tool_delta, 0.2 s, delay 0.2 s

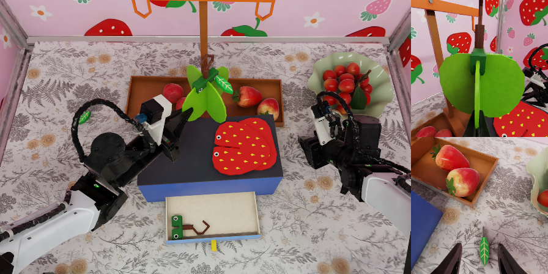R 254 791 373, -30 68 68, 91 -1 41, 44. L -45 615 347, 70 -1 71, 71 0 -71, 3. Camera 867, -1 90 43, 100 1 0

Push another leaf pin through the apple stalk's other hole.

R478506512501501499501 L500500500500500500497
